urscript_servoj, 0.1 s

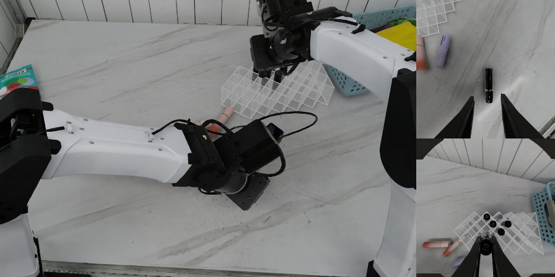R joints 24 110 91 -32 5 7, 475 -108 150, 61 17 -78, 27 -96 0, 20. L joints -65 105 68 -26 -12 -20, 210 -75 64, 37 -33 -87, -67 -74 0, 43. Camera -149 -21 728, 57 4 -82, 6 -100 -1
servoj([0.4253, 1.9237, 1.5966, -0.5588, 0.0923, 0.1141]) # right
rq_move(203) # right
servoj([-1.1276, 1.8257, 1.1900, -0.4536, -0.2072, -0.3560]) # left
rq_move(141) # left

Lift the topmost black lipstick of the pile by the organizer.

servoj([0.4248, 1.9212, 1.5947, -0.5437, 0.1024, 0.1159]) # right
rq_move(237) # right
servoj([-1.1318, 1.8654, 1.1772, -0.4003, -0.2049, -0.3577]) # left
